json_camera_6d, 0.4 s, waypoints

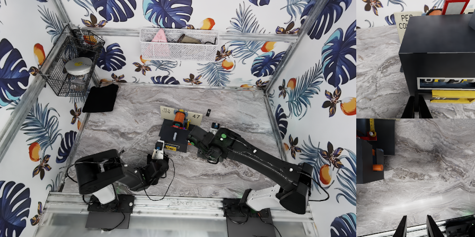R 132 146 795, 5 23 97, 97 20 -10, 25. L -83 155 938, 16 -58 80, 98 18 -6, 5. Camera 936, 2 -56 -83
{"right": {"position": [0.132, 0.146, 0.795], "rotation": [0.221, -0.951, 0.215, 0.974, 0.203, -0.103], "gripper": 0.025}, "left": {"position": [-0.083, 0.155, 0.938], "rotation": [0.114, -0.792, -0.600, 0.981, 0.185, -0.058], "gripper": 0.005}}

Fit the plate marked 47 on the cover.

{"right": {"position": [0.132, 0.146, 0.795], "rotation": [0.221, -0.951, 0.216, 0.974, 0.202, -0.105], "gripper": 0.026}, "left": {"position": [-0.072, 0.156, 0.937], "rotation": [0.109, -0.797, -0.595, 0.974, 0.204, -0.096], "gripper": 0.002}}
